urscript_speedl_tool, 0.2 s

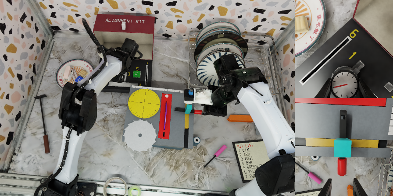R 219 720 301, -26 97 3, 11 0 99, 32. L -151 835 534, -36 85 38, 72 0 70, 41. Camera 887, 1 90 43, 100 -1 0

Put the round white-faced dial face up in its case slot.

speedl(in_tool([0.000, 0.000, 0.000, 0.00, 0.00, 0.00]), a=5) # right
rq_move(167) # right
speedl(in_tool([0.001, 0.001, -0.001, 0.00, 0.00, 0.00]), a=5) # left
rq_move(255) # left
